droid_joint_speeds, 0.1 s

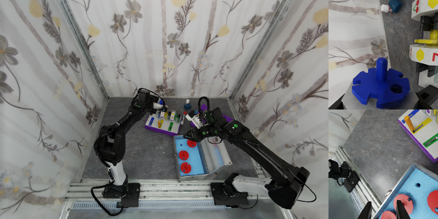R joints 36 69 71 -50 -27 13, 213 -55 270, 19 71 -68, 60 -63 -49, 31. L joints -17 105 81 -9 14 89, 496 112 214, 70 -46 -54, -52 19 -83, 75. Camera -127 73 901, 63 -1 -77, -1 -100 1

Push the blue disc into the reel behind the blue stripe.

[-0.11, 0.13, 0.21, -0.29, -0.09, 0.47, 0.67, 0.00, 0.02, 0.04, -0.04, 0.01, -0.01, 0.65]
